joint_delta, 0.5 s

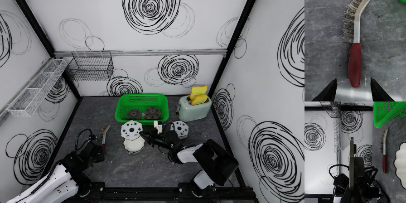R joints 39 86 20 67 -30 92, 239 1 188, 35 94 2, 0 2 -100, 6. L joints -35 36 22 -49 -23 -37, 175 265 72, 57 8 -82, 15 -99 1, 56. Camera -148 -69 882, 67 1 -74, 0 -100 -1

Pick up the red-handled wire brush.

R501504501496502498494 L565556435672542584500
